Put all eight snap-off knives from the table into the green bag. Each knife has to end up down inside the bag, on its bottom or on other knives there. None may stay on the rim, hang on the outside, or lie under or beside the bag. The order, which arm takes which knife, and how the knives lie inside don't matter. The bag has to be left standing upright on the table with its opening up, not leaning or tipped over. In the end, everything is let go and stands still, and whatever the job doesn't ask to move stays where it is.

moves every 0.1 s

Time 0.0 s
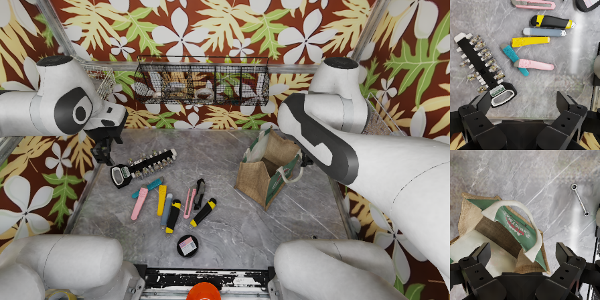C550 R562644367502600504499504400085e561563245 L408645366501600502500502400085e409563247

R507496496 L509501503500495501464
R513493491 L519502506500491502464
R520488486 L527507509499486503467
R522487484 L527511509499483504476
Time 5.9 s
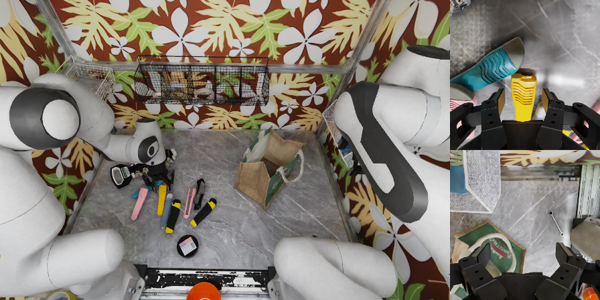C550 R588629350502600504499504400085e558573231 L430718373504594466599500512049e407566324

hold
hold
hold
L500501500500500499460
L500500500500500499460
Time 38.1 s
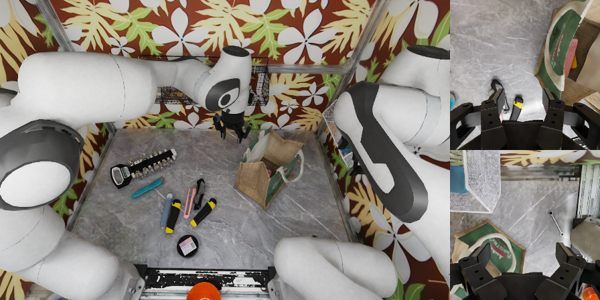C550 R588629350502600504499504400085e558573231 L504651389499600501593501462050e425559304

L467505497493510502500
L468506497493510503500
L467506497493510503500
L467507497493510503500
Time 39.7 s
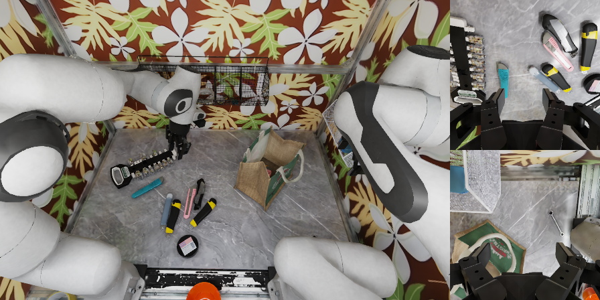C550 R588629350502600504499504400085e558573231 L449669385474594477565500424050e418557302

L471518499
L472520499
L473520499
L475522499
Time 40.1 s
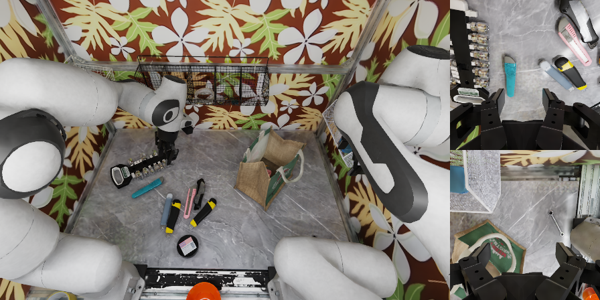C550 R588629350502600504499504400085e558573231 L437677384474594477565500424050e416557302

L475523500
L477526500
L479528500
L484527500
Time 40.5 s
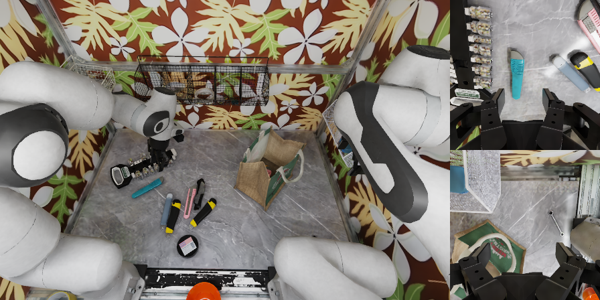C550 R588629350502600504499504400085e558573231 L428688384474594477565500424050e415558305

L487523501
L493514502
L496509502
L497508502
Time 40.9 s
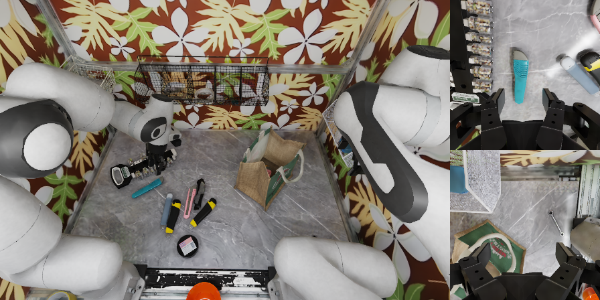C550 R588629350502600504499504400085e558573231 L425693384474594477565500424050e414559309

L496512501
L496514501
L498508501
L499506502
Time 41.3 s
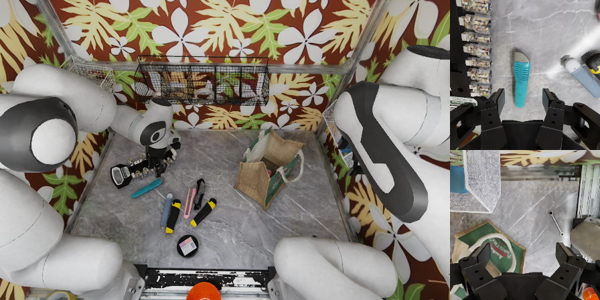C550 R588629350502600504499504400085e558573231 L424698383474594477565500424050e414560312

L499506502
L498509501
L499509501
L499508502
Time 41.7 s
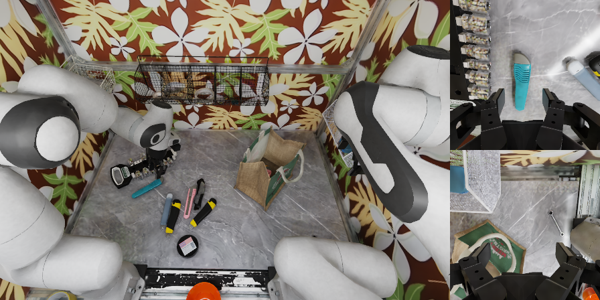C550 R588629350502600504499504400085e558573231 L423700383474594477565500424050e414561313

L499508502
L499506502
L500503502
hold
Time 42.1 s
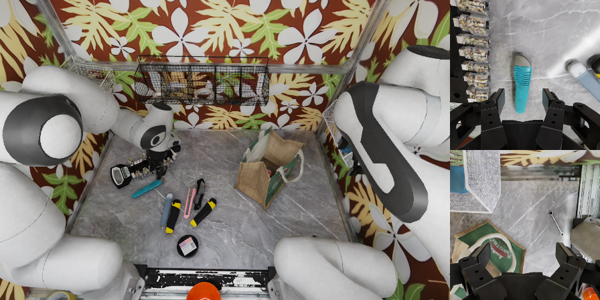C550 R588629350502600504499504400085e558573231 L423702384474594478565500424050e414561315

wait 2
L499509501
L498517500
L498521500
L499516500
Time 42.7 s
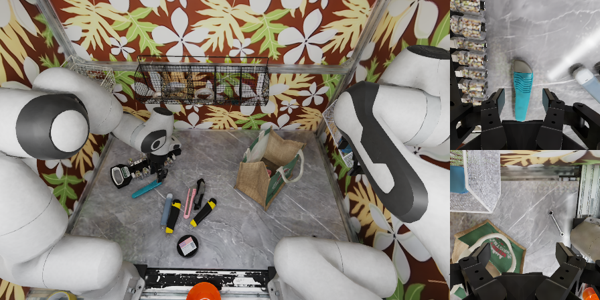C550 R588629350502600504499504400085e558573231 L423708383474594477565499424050e414563319

L500511501
L500510501
L499511501
L499511501
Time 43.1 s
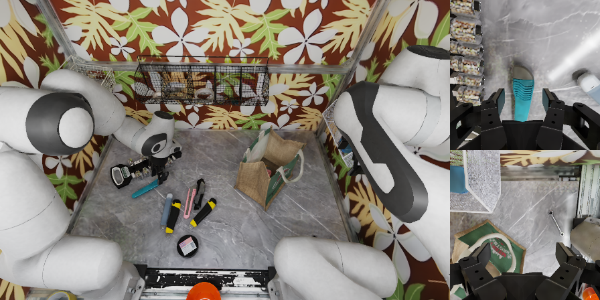C550 R588629350502600504499504400085e558573231 L422713383474594478565500424050e414565323

L500506501
L501506501
L500506501
L500508500
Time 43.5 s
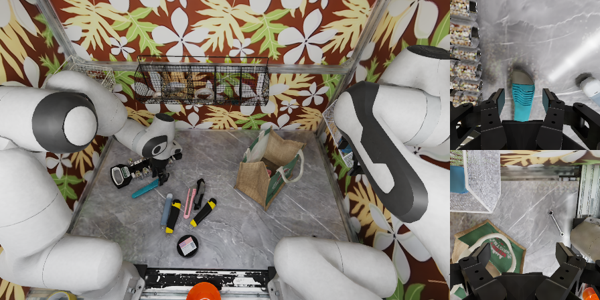C550 R588629350502600504499504400085e558573231 L423716383474594478565500424050e415566325

L500508500
L500506501
L500507501
L499505501
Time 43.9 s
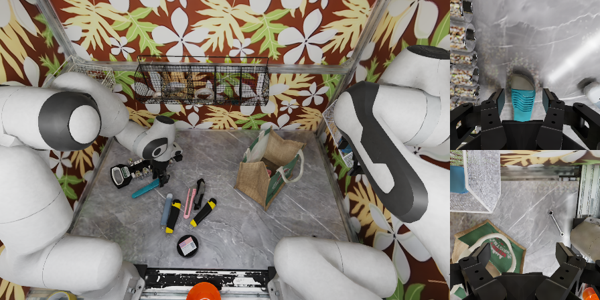C550 R588629350502600504499504400085e558573231 L423718383474594477565500424050e415568327

hold
hold
hold
hold
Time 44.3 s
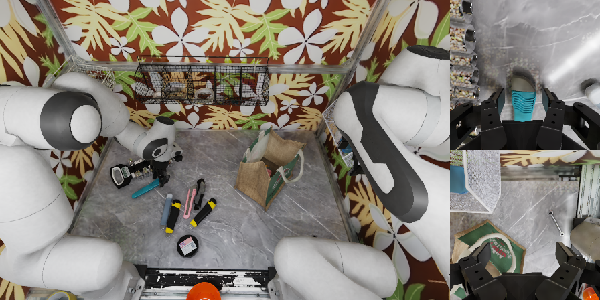C550 R588629350502600504499504400085e558573231 L423719384474594478565500424050e415568327

hold
L500499500500500500460
L500499500500500500460
L500499500500500500460
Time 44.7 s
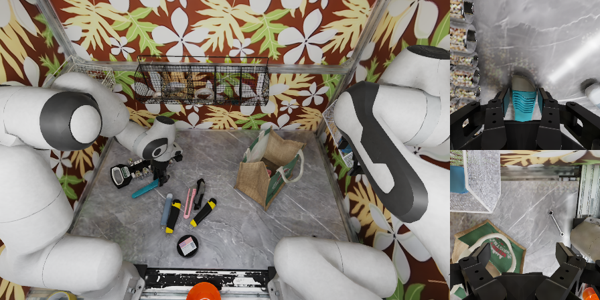C550 R588629350502600504499504400085e558573231 L423718384474594478565500424035e415568327

L500500499500500500462
L500500499500500500469
L500500500500500500469
L500500500500500500469
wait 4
L501490500
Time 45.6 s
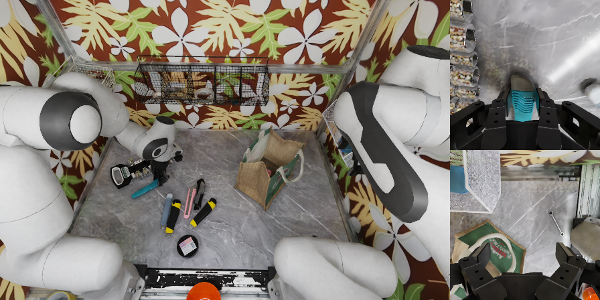C550 R588629350502600504499504400085e558573231 L422718384474594478565500424031e415567326

L502479500
L511461500500499500490
L520453500500498499490
L532453501501496498490
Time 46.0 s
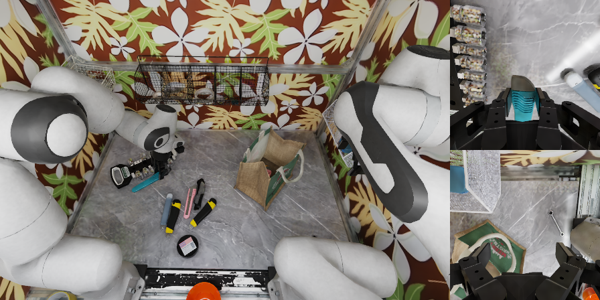C550 R588629350502600504499504400085e558573231 L428702384476595479567500426031e415562316

L537457502502494497490
L541462502503493497490
L542462502503492497490
L544464502504491496490
